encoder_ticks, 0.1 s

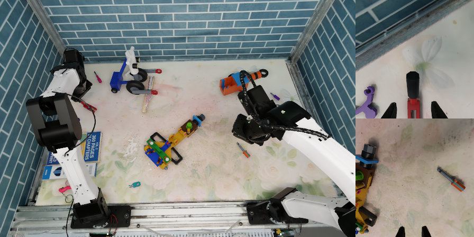R joints 28 71 62 -61 0 53, 233 -176 161, 30 17 -94, -37 -89 -28, 18. L joints 12 125 102 -45 -21 -43, 483 464 79, 27 43 -86, 85 -52 1, 39. Camera -100 31 833, 51 0 -86, -2 -100 -1
2371,2853,2755,1351,2047,2649,18,2180,3467,3206,1541,1805,1558,39

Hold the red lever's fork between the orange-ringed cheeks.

2371,2853,2755,1351,2047,2649,17,2188,3493,3189,1581,1812,1569,40
